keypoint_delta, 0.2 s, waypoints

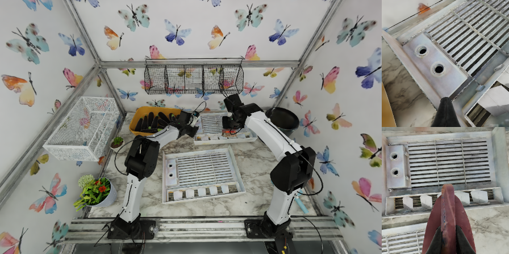R 212 606 507, 5 87 48, 100 -5 -1, 17. L 21 730 581, 44 71 56, 79 0 -61, 0. Camera 802, 0 77 63, 100 0 0

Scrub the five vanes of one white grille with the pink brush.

R496513501523497504490498504 L499504499498505496498506496
